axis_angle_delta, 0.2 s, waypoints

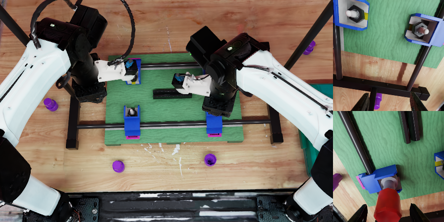R 259 -106 116, 0 0 -100, 96 -28 0, 55. L 294 201 133, 0 0 -100, -97 -23 0, 49. Camera -7 3 846, 32 3 -95, -1 -100 -3

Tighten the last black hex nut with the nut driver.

right position: 0.4 0.3 0.1; rotation: 0.00 0.00 1.00 34.7; gripper: 5.5
left gripper: 5.0
